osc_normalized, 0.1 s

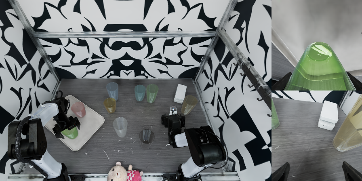R 364 -311 66, 86 -23 -46, -15 -97 20, 90. L 258 329 61, -14 -7 -99, 60 -80 -3, 89. Camera -110 -50 919, 63 -2 -78, -1 -100 1

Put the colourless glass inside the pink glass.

[0.000, 0.000, 0.000, 0.000, 0.000, 0.000, -1.00, 0.002, 0.003, 0.086, 0.000, 0.000, 0.000, -1.00]
